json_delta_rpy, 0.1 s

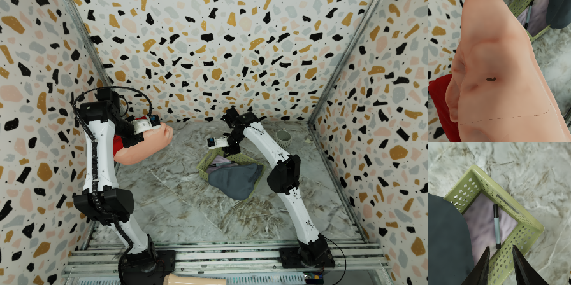R 429 -2 126, 4 35 -94, 99 13 10, 36. L 371 324 309, 41 -25 -88, -88 -36 -31, 4. Camera -125 62 875, 64 -2 -77, -2 -100 0

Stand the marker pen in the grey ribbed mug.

{"right": {"position": {"x": 0.0, "y": 5.8, "z": -6.4}}, "left": {"grip": 0.00}}
